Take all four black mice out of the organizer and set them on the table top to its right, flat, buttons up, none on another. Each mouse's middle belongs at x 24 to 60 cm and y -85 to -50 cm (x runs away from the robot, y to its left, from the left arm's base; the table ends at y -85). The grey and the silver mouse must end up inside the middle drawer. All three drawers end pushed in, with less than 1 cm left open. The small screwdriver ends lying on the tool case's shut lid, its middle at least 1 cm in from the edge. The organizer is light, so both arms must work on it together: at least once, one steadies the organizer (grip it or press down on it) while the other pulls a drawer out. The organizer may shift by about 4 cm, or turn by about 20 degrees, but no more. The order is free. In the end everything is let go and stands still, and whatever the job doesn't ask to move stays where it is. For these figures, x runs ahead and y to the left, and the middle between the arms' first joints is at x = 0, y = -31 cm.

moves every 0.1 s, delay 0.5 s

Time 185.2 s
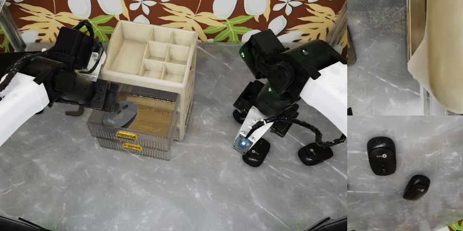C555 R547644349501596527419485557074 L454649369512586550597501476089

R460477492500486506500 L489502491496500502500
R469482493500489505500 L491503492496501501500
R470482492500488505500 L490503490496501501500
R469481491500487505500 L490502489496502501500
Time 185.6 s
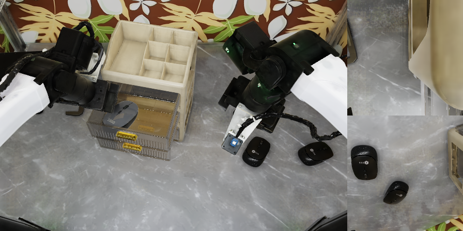C555 R535637347494596527413481546074 L454649368510587549597502477089

R461477490501484506500 L489501487496502501500
R469482491500488505500 L492501490497502501500
R484491493499492503500 L494501489497501501500
R495496496499495501500 L496502486497501501500
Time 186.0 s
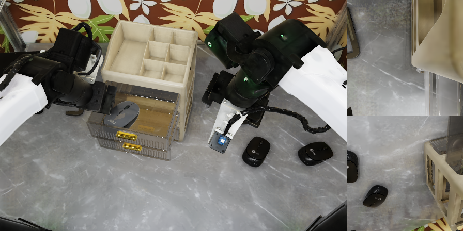C555 R526632346487596527410477538074 L452649367508588547597503478089

R498498497500496501500 L500501488
R497497499500496502500 L504501490
R496497499500497502500 L510501493
R496497499500497502500 L514502493
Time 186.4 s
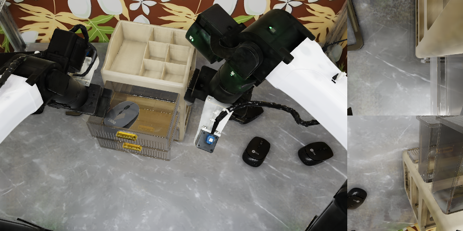C555 R517627344480595526408473528074 L449649363507590544597503477089

R497497500501497502500 L515502494
R497497500 L515502495
R498497500 L515502496
R499498500 L516502496
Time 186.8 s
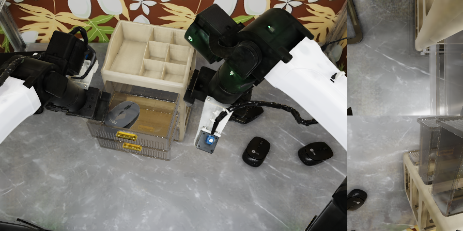C555 R517627344481595525407474527074 L450649361508590543597503476089

R500498500 L515502496
R500498501 L514503497
R500498501 L511503497
R500498501 L509503498
